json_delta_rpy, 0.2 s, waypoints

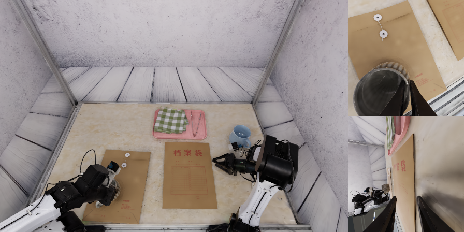R 306 -278 35, 35 83 -43, -5 -44 -90, 39. L 155 180 79, 39 -30 -87, -45 -89 11, 8. Camera -149 -67 880, 67 0 -74, 0 -100 0

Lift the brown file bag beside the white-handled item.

{"right": {"position": {"x": 2.1, "y": 4.0, "z": -5.0}, "rotation": {"roll": -0.6, "pitch": -1.0, "yaw": 0.0}, "grip": 0.46}, "left": {"grip": 0.00}}
